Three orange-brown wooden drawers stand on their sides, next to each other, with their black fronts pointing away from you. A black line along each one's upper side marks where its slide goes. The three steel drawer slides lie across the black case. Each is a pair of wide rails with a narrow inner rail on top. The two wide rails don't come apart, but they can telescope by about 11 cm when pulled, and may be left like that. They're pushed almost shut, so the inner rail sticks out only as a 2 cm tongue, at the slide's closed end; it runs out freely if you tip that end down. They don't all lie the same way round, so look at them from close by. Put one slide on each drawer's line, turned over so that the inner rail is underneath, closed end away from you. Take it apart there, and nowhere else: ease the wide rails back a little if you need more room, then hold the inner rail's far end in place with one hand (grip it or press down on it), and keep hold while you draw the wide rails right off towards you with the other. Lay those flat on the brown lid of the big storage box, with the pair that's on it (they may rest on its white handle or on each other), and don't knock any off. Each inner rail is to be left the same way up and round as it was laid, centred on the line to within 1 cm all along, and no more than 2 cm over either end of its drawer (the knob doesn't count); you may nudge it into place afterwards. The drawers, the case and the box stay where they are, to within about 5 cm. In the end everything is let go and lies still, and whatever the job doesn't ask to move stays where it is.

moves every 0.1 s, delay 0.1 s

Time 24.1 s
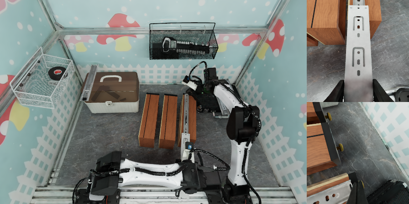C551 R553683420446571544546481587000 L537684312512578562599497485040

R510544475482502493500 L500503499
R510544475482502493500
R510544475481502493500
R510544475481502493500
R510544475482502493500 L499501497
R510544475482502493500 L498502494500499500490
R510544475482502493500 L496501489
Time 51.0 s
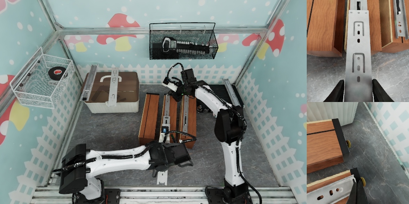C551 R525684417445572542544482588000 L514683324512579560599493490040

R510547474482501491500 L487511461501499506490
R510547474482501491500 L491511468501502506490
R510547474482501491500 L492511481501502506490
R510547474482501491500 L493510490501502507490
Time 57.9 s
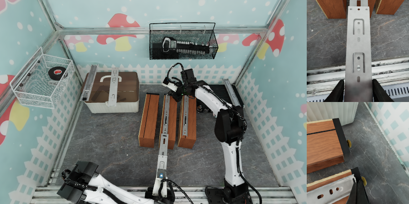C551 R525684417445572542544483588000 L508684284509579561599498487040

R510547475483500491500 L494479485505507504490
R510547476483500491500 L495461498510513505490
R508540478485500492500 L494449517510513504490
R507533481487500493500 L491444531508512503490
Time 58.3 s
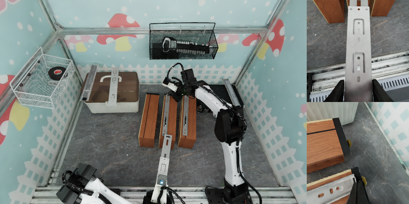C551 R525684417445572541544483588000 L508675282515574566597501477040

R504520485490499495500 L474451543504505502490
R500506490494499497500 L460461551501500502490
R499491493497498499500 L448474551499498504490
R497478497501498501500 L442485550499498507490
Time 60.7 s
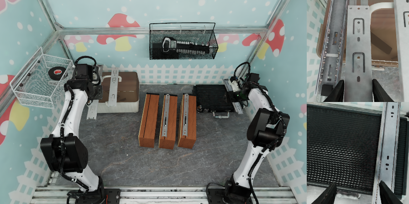C551 R621689414492584554599501514065 L425659391487581557599508511041

R532492505502510499500 L519505521507507490490
R517490504502505499500 L519503519507507490490
R507490503502502500500 L519502518506507490490
R506490503 L519502518506508490490
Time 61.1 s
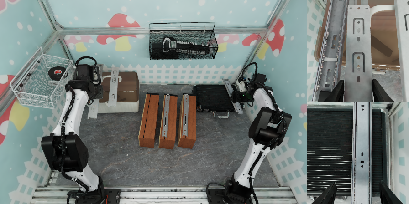C551 R630690415498584554600501503065 L425660393487580559599508511040

R506490504 L519502517506508490490
R506490504 L519502517506507490490
R505492503 L518502516506507490490
R504496501 L517501514505507491490
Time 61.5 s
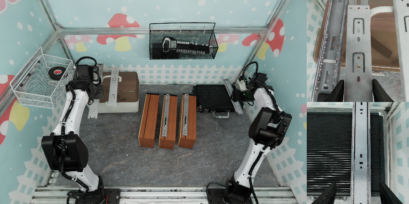C551 R631688416498583555600500503065 L425660394488579560599507511040

L516500511504506492490
L513499507503505494490
L510498504502504495490
L506496502502503497490
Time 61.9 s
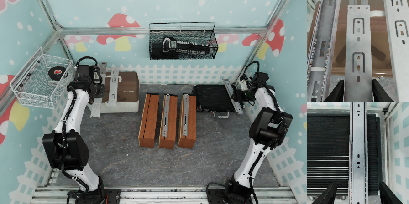C551 R632688416499583556600500502065 L428662397495578562600501506040

L504495501
L504495501
L503495501
L502495501
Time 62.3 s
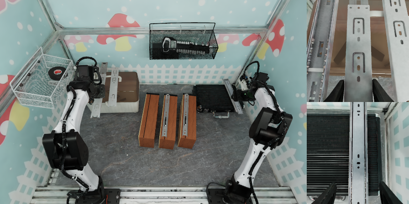C551 R632688416499583556600500502065 L428662397496578562600500506040

L502495501
L502496501
L502496501
L502496501
L502496501
L502496501
L502496501
L502496501
L502496501
R501506507 L502496501
R502511514 L501496501
R502522516 L501496501
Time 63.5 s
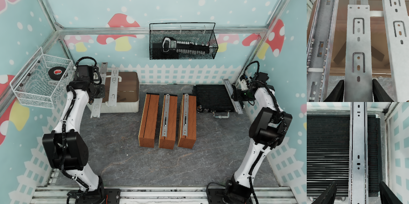C551 R633689418498583556600500502065 L428662397496578562600500506040

R501530513 L501496501
R500527508 L501496501
R500520505 L501496501
R499513502 L501496501
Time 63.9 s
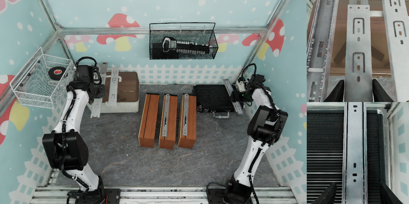C551 R634697420498584555600501502065 L428662397497578562600499506040

R498508502 L501496501
R498506502 L501496501
R498506500 L501496501
R498507500 L501497501
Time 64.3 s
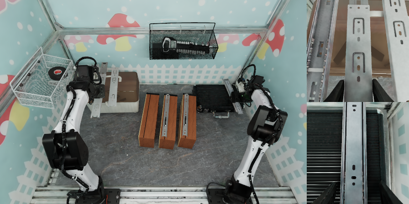C551 R634697421498583556600501502065 L428662397497578562600499506040

R497507499 L501497501
R498506499 L501497501
R498504499 L501497501
R499502500 L501497501
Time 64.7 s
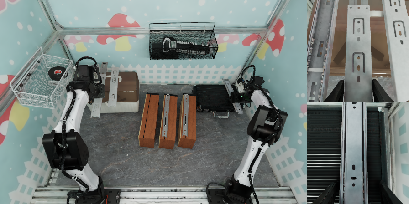C551 R634698421498583556600501502065 L428662397497578562600499506040

R498502500 L501497501
R499502499 L501497501
R499502499 L501497501
R498502498 L501497501
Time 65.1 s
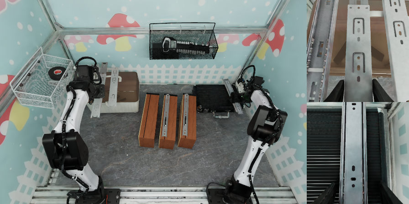C551 R634698421499582557600501502065 L428662397497578562600499506040

R499502499 L501497501
R499502498 L501497501
R499502498 L501497501
R499502498 L501497501
R499502498 L501497501
R499502498 L501497501
R499502498 L501497501
R499502498 L501498501
R499502498
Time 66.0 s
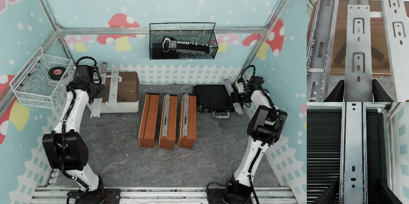C551 R634698421499582557600501502065 L429661397498578563600499505040

R499502498 L498501499
R498501498 L487507496496493503490
R498501498 L482512495494492504490
R498502498 L482513495494492504490
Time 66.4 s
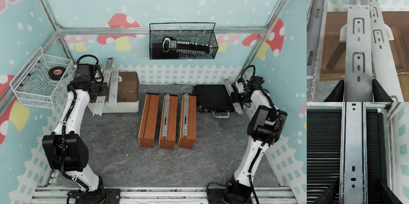C551 R634698421499582557600501502065 L434658399504574567600496498040

R498502498 L484513495494493503490
R498501498 L488513496495494502490
R498501498 L494511498496496501490
R498501498 L499509500497498500490
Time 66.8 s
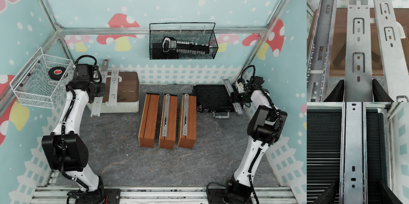C551 R634698421499582557600501502065 L430659397498576565600499504040

R498501498 L501508500
R498501498 L502507500
R498501498 L502503500
R498501498 L502501500
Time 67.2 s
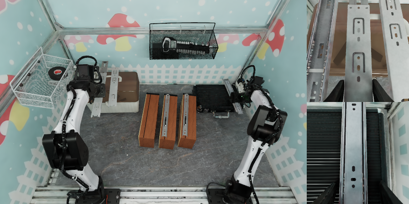C551 R634698421499582557600501502065 L429660397497578563600499506040

R498501498 L502501500
R498501498499501500460 L502501500500501500518
R498501498499501500460 L502501500500501500518
R501501497499501500460 L501501500500501500517
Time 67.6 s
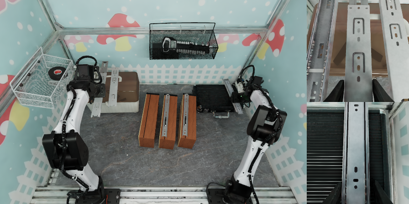C551 R632698422498582557600500502041 L429660398497577564600499506057

R504502496498501500460 L501503497
R503502496499501500460 L500505496
R503501496499501500460 L501505496
R499492495500501501490 L501500491
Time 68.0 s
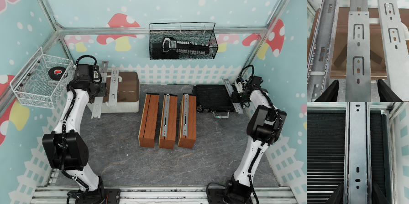C551 R632698422499582557600500502041 L429659398497576565600499506057

R496482494501500502490 L501495487
R486463487503495501490 L502484478
R478445482506490500490 L504472471
R462429470507479496490 L515467462501504500500
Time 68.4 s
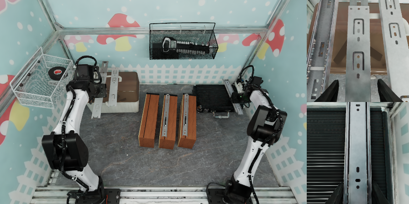C551 R631698419498583555600501502041 L429659395497578563600499506057

R450415466510468493490 L524468458503506500500
R443404470515460489490 L536478453503509499515
R442397475521456486490 L543491451501511499515
R445400482526454482490 L544500453500511498508
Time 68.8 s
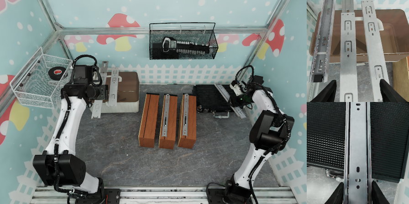C551 R618686404489587548596498527041 L437648383501574568600499499068

R447409484527453478490 L544501456500511497500
R448420490530454476490 L544500459497512491500
R449427494531454476490 L545499461495513485500
R448431496534455478490 L543500472494511480500
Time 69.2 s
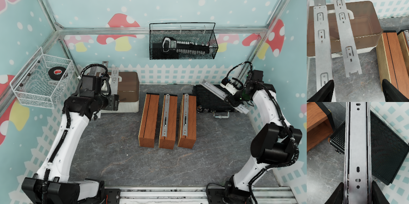C551 R602668395482583552574476563041 L453646370515572568599495484072

R448429498537455480490 L543503480494509477500
R445427497541455484490 L548502496495507471500
R442423498545454487490 L553499508496505465500
R439422498548454491490 L558492520497505457500
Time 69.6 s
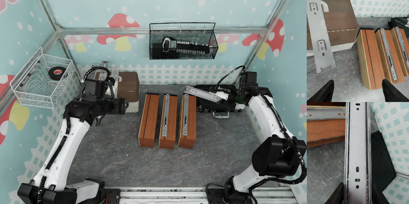C551 R585661388472577557531451582041 L467646365539568563592469476072

R437422497550454494490 L562489528497505452500
R436425495552454498490 L563487529495508449500
R435425492553453501490 L564483526494511448500
R435428489553453505490 L559479517492515449500
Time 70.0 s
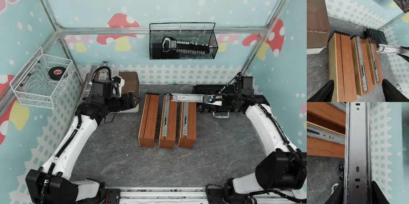C551 R570656384453565560500432573041 L482647372563551558573435478072

R434428485554453508490 L555477508491518450500
R434430481553453512490 L546480496490522455500
R436431476552453515490 L540484486489525460500
R437431473551453518490 L530488477489527467500
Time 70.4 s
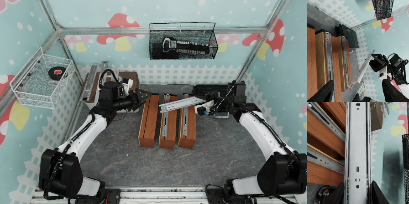C551 R553654379427545552480414546041 L497647376587522544533407482072

R439433471550453520490 L524491470490528473500
R441444470545454521490 L516495467492527480500
R444455469539455521490 L512498467493525485500
R455472476526466516490 L507499471496520490500
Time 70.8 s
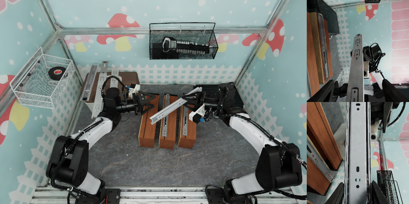C551 R535650374406518528485402512041 L504648370598501522503400491072

R465484484515476512490 L505501476497515494500
R482479489512486508490 L503500483499510497500
R493472492512491507490 L502500490500506498500
R499466493513494506490 L502503494499504499500
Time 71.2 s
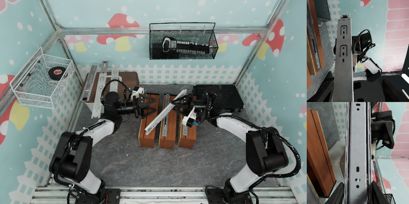C551 R524654371401509509491401506041 L505647364599494509495400493072

R500466493513494505490 L501506497498503500500
R500468494512495505490 L501508498498502501500
R500468494512495505490 L501508499
R500470496512496504490 L501507499
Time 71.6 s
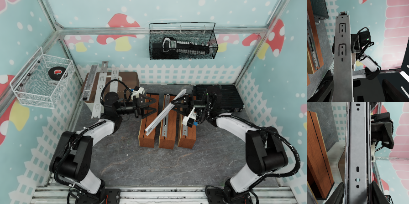C551 R523653370400507506493400504041 L505646363600494507494400493072

R500473497510497503490 L501505499
R501478499508499503490 L501503500
R501486499506500502490
R501493500
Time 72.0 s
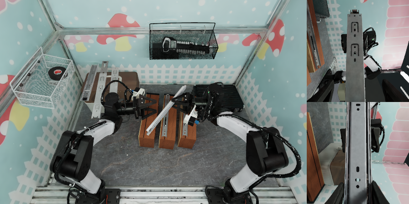C551 R523646369400503503496400495041 L505648363600494506495400495072

hold
R500501502
R500501502
R500501502
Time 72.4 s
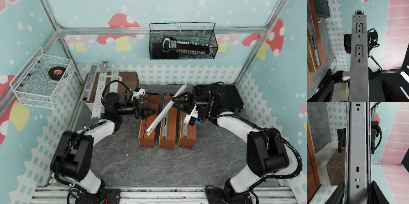C551 R523646369400503502497400493041 L506648363600495506495400495072

R500501502
R500501502
R500501502
hold
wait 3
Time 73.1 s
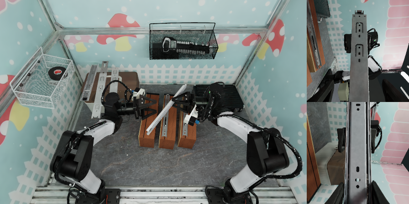C551 R523646369400503503497400494041 L506648363600495506495400495072

hold
L509499500
L518498500
L531498501500501500500
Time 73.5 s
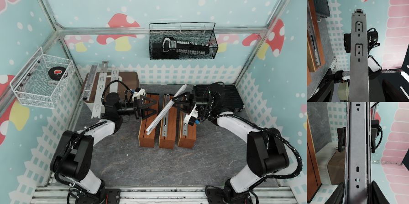C551 R523646369400503504496400494041 L508648362600495504495400495072

L538497504
L533497507
L524498508500496501500
L511499509500495501500
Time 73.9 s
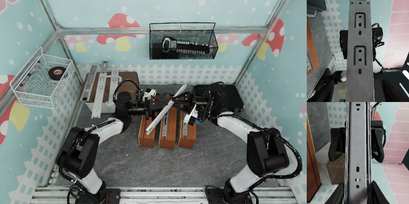C551 R523646369400503504496400494041 L519648360600495501495400495072

L504499509501496500500
L500500508500496500500
L499499507
L499497505
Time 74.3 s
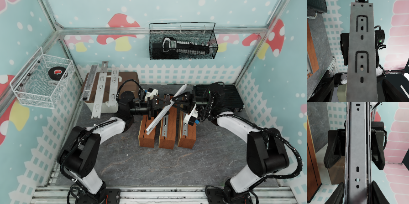C551 R523646369400503504496400494041 L521648362600496503496400496072

L499497505
L499497504
L499497503
hold
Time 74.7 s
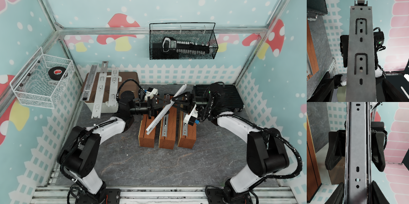C551 R523646369400503504496400494041 L521648363600496504496400495072

hold
hold
hold
L500500499500501500460
L500500499500500500460
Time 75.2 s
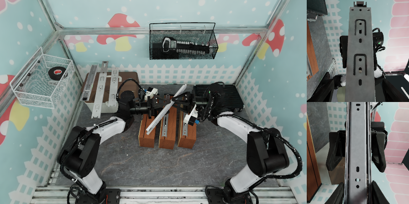C551 R523646369400503504496400494041 L521648363600496505496400495053

L500500499500500500460
L500501499500501500460
L500501499500500500461
L500501499500500500461
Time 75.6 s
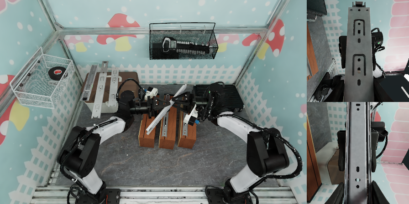C551 R523646369400503504496400494041 L521647363600495505496400494040

R500500500500500500530
R500500500500500500530
R500500500500500500527
R501505499 L499498499
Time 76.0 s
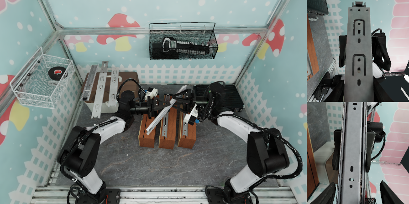C551 R523644370400503504497400492069 L521648363600497505497400497040

R500508499497500499500 L499496499
R500508499497500499500 L499496499
R500508499497500499500 L499497499
R511507499497503499500 L499497499
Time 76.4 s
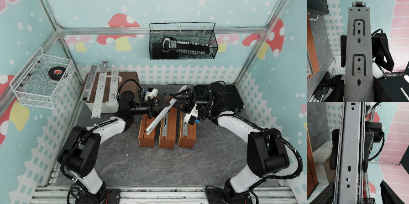C551 R523644370400503504497400492069 L521648363600496505497400496040

R521506499497506499500 L500496499
R538507503493513499500 L500496499
R551507509489519499500 L500495500
R541512520478522498500 L496499502505498505490
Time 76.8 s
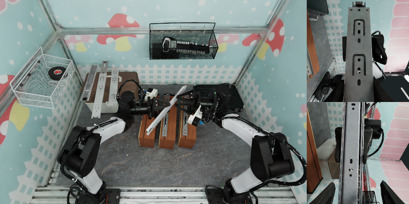C551 R531644369401503511496400494069 L521649363600496505496400496040

R525518528468523498500 L492503505509495511490
R511524535460524498460 L485508510515489522490
R507525539456525499460 L478507515521485530490
R501525542455526499460 L473509517524482536490
